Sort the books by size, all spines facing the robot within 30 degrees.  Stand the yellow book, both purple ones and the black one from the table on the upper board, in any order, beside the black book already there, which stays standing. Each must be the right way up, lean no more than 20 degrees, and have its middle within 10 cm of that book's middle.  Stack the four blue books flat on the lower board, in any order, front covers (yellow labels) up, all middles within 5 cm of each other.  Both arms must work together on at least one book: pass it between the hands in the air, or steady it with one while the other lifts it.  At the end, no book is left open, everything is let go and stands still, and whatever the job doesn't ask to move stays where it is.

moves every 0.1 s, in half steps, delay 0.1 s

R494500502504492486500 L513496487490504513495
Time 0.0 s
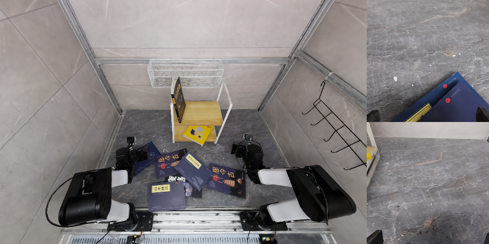C550 R589680360511539591599493491094 L432686354502550587600494502094

R488500504509484473500 L523492474483508526495
R481498505513476462500 L534486463477512539493
R478492505517470456500 L536486459473516544495
R471480508522466454500 L536496451472516548492
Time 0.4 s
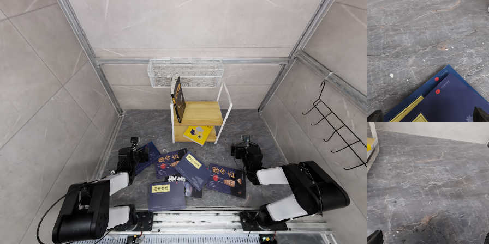C550 R589683359510537592598482497094 L437683350500554584600504497087

R463474509524462456500 L532502444473516550494
R459474507525460457500 L536502439478518553492
R454472503525458457500 L534498437484520554495
R450474501523456459500 L535496434488522553492
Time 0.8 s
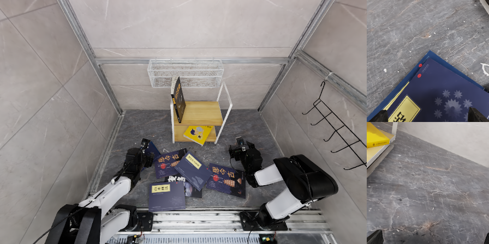C550 R585683360501530595592462511094 L446681343497561579595526483078

R448474498522454460500 L534498430491522553494
R443478496521452463500 L533504426494522553492
R441482493521450463500 L532506424497522554495
R439488490520450464500 L527506425501520553492
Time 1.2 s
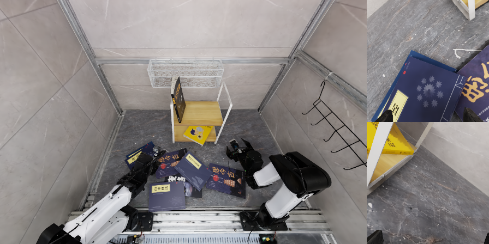C550 R579681360486524596579444525094 L456678334497560580583546468068

R440488489520450464500 L526504426504520553494
R437488488520448467500 L523504426508518552492
R437492488521448468500 L519504427511516553495
R451492493515460478500 L497504451510504538500
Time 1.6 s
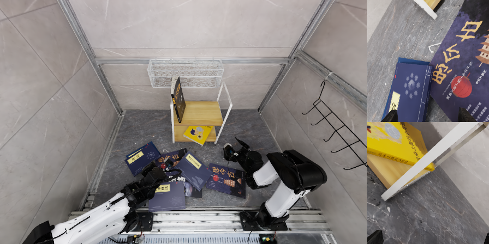C550 R571680359468521592561430537094 L467678322500557582562565455059

R451490496517462479500 L494502454513502536494
R448488498518460478500 L502498450516504536494
R456490499516466482500 L510496454514506530500
R453498496515464480500 L510490454515504529500
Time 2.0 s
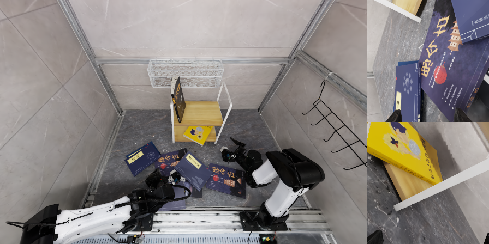C550 R564679358454519587546422542094 L472679312500553585543576452052

R452502494514462479500 L510484451518504526500
R455502495514466482500 L517482451517506522500
R456504496512466480500 L512488447516506523494
R455512495511466481500 L507494444514506524494
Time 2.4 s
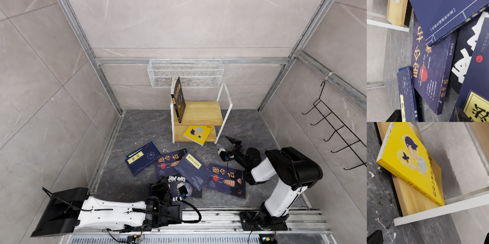C550 R559678358443517581533415541094 L478681303500550586526583451051

R456512496511466481500 L508492440513508523500
R456514496509466480500 L506498437509508521500
R455514495511466479500 L499506434503506520500
R455514495511466479500 L497514428499506521500
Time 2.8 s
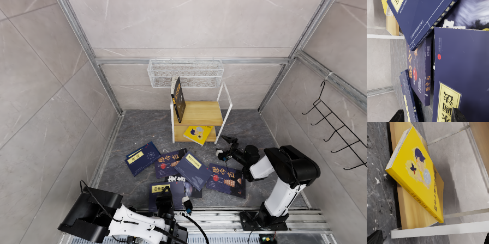C550 R555678359435517575522410539094 L483683293503547588513587453047

R463516491508472484500 L489508450498500517500
R463520491506472482500 L483514450491500515500
R464520493506474482500 L479518451487500516500
R462516497508474484500 L482524445484502518500
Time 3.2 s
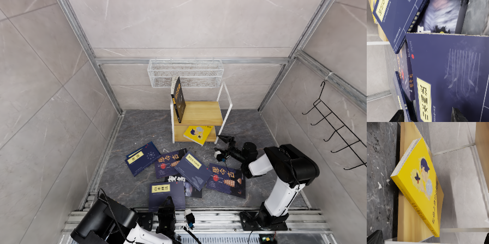C550 R551678360429518568509406534094 L486686282505551586507586449047

R465516497506476485500 L482522451486500518500
R472518494501480489500 L482514468491498515500
R469520496505476483500 L482506484497498512500
R463520499508474481500 L482498496500496510500
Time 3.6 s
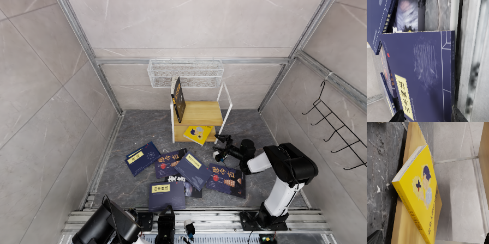C550 R548678361424519563500404528094 L486691274506559581501581441047

R461518503509472480500 L484494502503498508500
R469520496505478483500 L487492503505498509500
R474522493503480485500 L488490504506498508500
R474524493502480486500 L488490504506498508500
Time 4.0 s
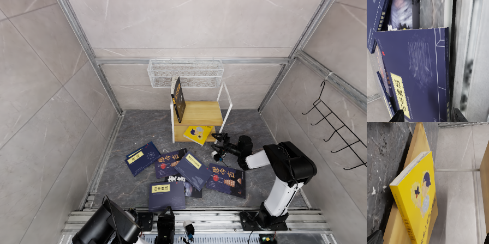C550 R544678363421521557489403521094 L485692273505561579501579439047

R472518497504478486500 L487490506506500508500
R470518498506478485500 L488490507506500508500
R472518497506478485500 L491492505505500506500
R475520491501482489500 L495496504
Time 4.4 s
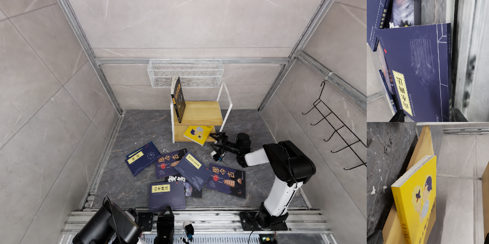C550 R542678364419524553481403514094 L484691273503559580499580441047

R481518489497486492500
R484518487495490497500
R486514488493490498500
R485510491494492499500
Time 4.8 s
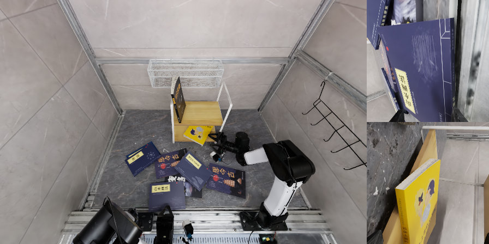C550 R541680364418526551477404512094 L483691273502558581498581442047

R485510491494492499500
R488508491496494501500
R493506495
R498504497
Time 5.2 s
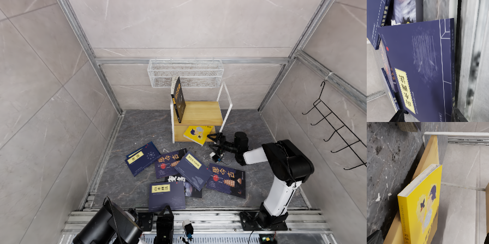C550 R540680364417527548476404513094 L483691273502558581498581442047

hold
hold
hold
R488508504
R475518507500498500500
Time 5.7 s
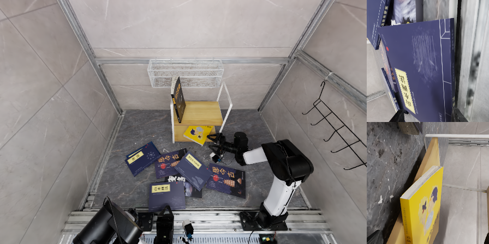C550 R539681363416528547476404514094 L483691273502558581498581442047

R467518513
R468510520
R471496525504504502500
R474492528506506501500
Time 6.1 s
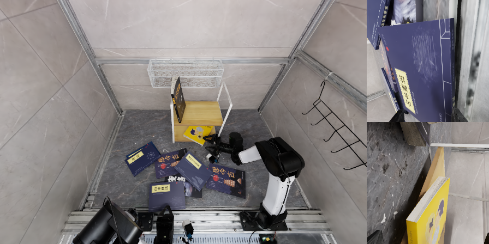C550 R533685363414529542475404515094 L483691273502558581498581442047

R475492530503508500500
R475496530503508500500
R475498530500510500500
R475502530500510500500
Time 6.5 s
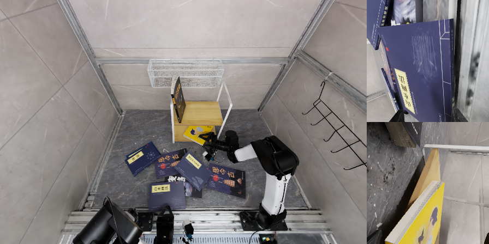C550 R528684366414528542475404512094 L484691273502559581498581441047

R486502524500510500500
R498502517499508498500
R507488512499508498500
R509472511499508498500
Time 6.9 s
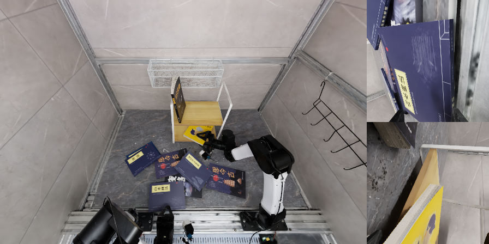C550 R524684368414528543475404512094 L484691273503559581498581441047

R509470511498508497471
R511464511499508496471
R513466510499508493460
R511466511503508490463
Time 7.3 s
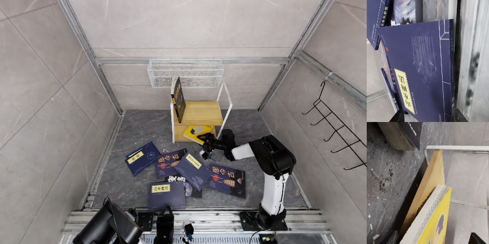C550 R525685368415532542473405518060 L484691273503559581498581441047

R511464514507506492465
R510462515509506495484
R508462517512506499495
R506460518513506500500
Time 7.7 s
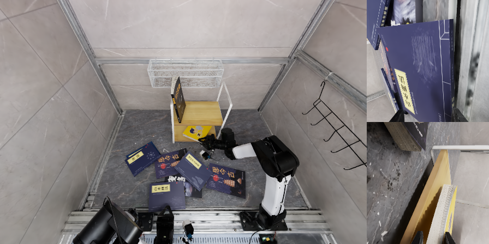C550 R526686367417537540469407522020 L484691273503559581498581441047

R505456516514506502500
R504458518514504502500
R503470513511504501490
R503486510506502501490
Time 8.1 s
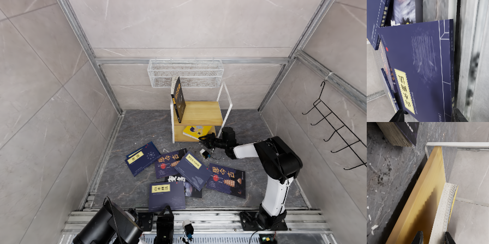C550 R526682368417536543470407519018 L484691273503559581498581441047

R504498505503502500494
hold
hold
hold
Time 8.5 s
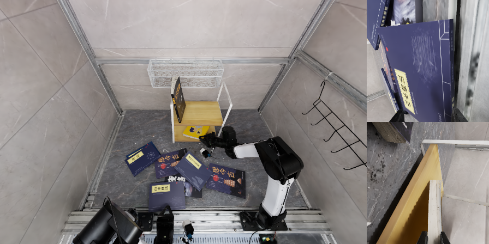C550 R526681369417535544470406518012 L484691273503559581498581441047

R501500502501500502488
R501500502501500502488
R498500501501500502489
hold
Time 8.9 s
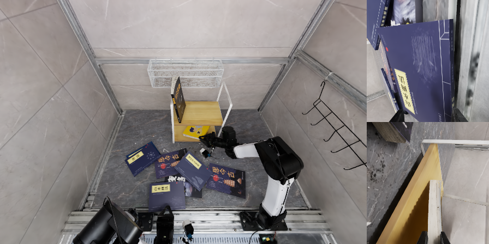C550 R526681369417535544470406518012 L484691273503559581498581441047

hold
R500480500
R499462498
R499462498
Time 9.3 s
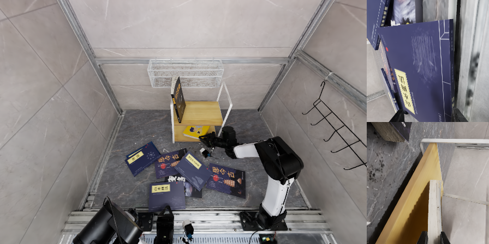C550 R526681369418535544470406518012 L484691273503559581498581441047

R499464498
R498470501
R497476502
R497476502
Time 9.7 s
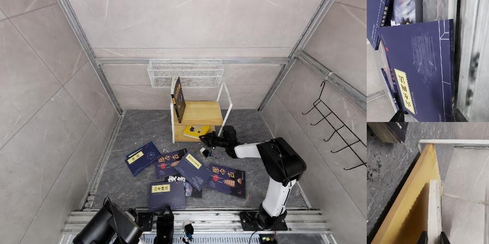C550 R526679368418536544470407519012 L484691273503559581498581441047

R497474502
R497476502
R497486502
hold
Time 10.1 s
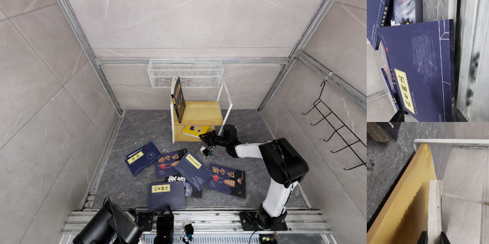C550 R526676369417534545470406518012 L484691273503559581498581441047

R499504498
R500506497
R500506497
R500506497
R499506498
R499504498
R499504498
R499504498
R499504498
R474492487
R450480478
R429468472
R442466449
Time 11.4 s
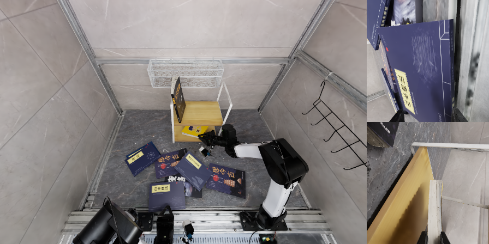C550 R522676367417535543470406518012 L484691273503559581498581441047

R468464436501506502490
R494472428503510500490
R505488422501512502490
R504494421501510502490
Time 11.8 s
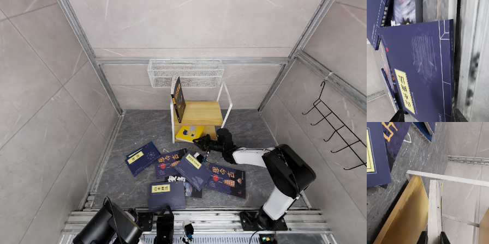C550 R515672355416535541469407517012 L484691273503559581498581441047

R504494421502510503490
R503488446505510503490
R505482448507510505490
R504482443507512505490
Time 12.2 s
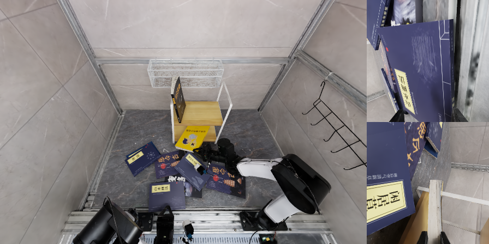C550 R515673342416537539467407519012 L484691273503559581498581441047

R506488427505510503490
R504488443504510505490
R506488447504512505490
R507490444504514505490
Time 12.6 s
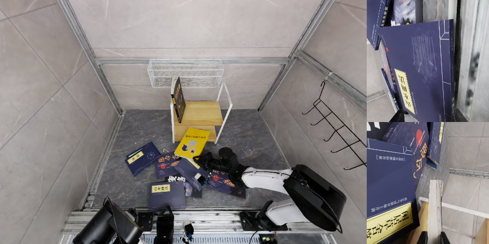C550 R515672329415536539468407517012 L484691273503559581498581441047

R507492428502514506490
R501482433501522512490
R499472450502532519490
R494458479501546527490
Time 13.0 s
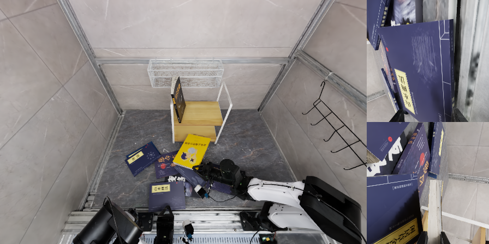C550 R513671315415535539469406517012 L484691273503559581498581441047

R494448505500556533490
R495440522500564538490
R496436531501566540490
R493430533501568543490
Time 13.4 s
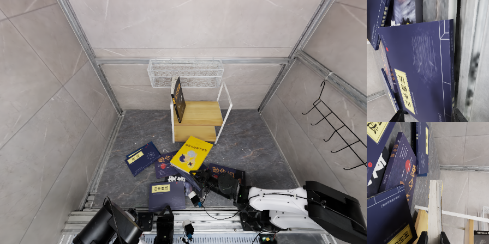C550 R509667309418528550480404520012 L484691273503559581498581441047

R493420536503568546490
R494408535504566550490
R499408534504564550490
R502408534504562550490
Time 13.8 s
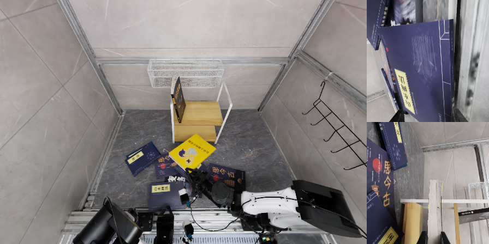C550 R504657310430512570504402521012 L484691273503559581498581441047

R503408533503560549490
R505404532503558549490
R506402531503554549490
R507398535504550550490
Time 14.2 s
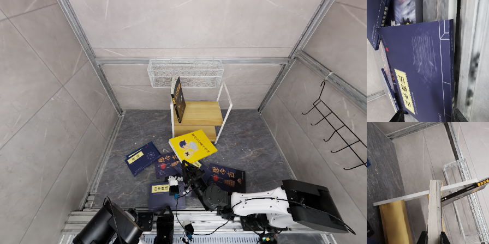C550 R500644313445497583526405514012 L484691273503559581498581441047

R509398537503544549490
R509398541500538548490
R508396545500532548490
R507404548494524548490
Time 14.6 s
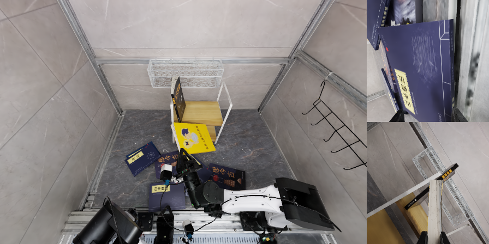C550 R499622319468481593557418503012 L484691273503559581498581441047

R504414553490520546490
R500430551486516544490
R491444550482512542490
R484464548479508537490
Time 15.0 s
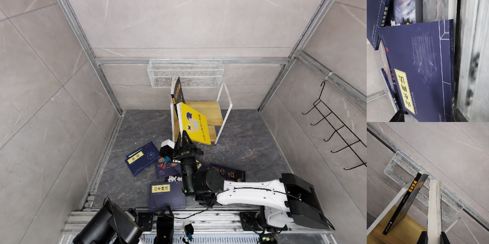C550 R501603325483474595577437497012 L484691273503559581498581441047

R482476548474506535490
R480484546472506535490
R478490546472506535490
R478500546469506535490
